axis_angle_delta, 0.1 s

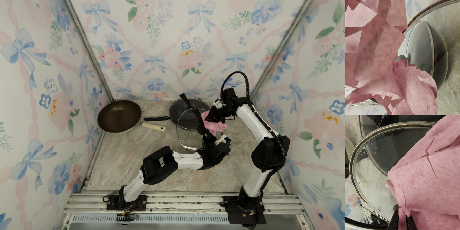R 407 -137 203, 22 54 -81, -15 -81 -57, 8. L 334 -123 173, 99 7 -13, -12 -8 -99, 6. Camera -118 78 882, 63 -1 -77, 1 -100 1

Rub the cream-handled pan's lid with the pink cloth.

right position: -0.6 -0.1 -0.3; rotation: -0.37 -0.17 -0.91 0.7; gripper: 0.0
left position: -0.1 -0.3 0.1; rotation: -0.57 0.06 -0.82 1.4; gripper: 0.0
